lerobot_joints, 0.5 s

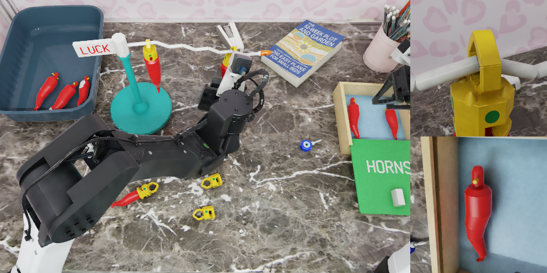R joints -24 123 107 -76 -24 -21, 406 -398 102, 12 40 -91, -1 -92 -40, 38. L joints -50 124 71 40 -47 6, 450 -37 139, 99 -4 -16, -7 -97 -24, 28. Camera -2 3 716, 46 1 -89, 1 -100 0
{"right_j1.pos": -23.5, "right_j2.pos": 122.9, "right_j3.pos": 107.2, "right_j4.pos": -76.3, "right_j5.pos": -23.8, "right_j6.pos": -21.2, "right_grip.pos": 43, "left_j1.pos": -50.4, "left_j2.pos": 123.5, "left_j3.pos": 71.3, "left_j4.pos": 40.5, "left_j5.pos": -47.0, "left_j6.pos": 5.7, "left_grip.pos": 32}

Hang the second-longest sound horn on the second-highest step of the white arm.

{"right_j1.pos": -23.5, "right_j2.pos": 122.9, "right_j3.pos": 107.2, "right_j4.pos": -76.3, "right_j5.pos": -23.8, "right_j6.pos": -21.2, "right_grip.pos": 43, "left_j1.pos": -47.4, "left_j2.pos": 116.6, "left_j3.pos": 61.7, "left_j4.pos": 43.3, "left_j5.pos": -42.1, "left_j6.pos": 7.8, "left_grip.pos": 0}
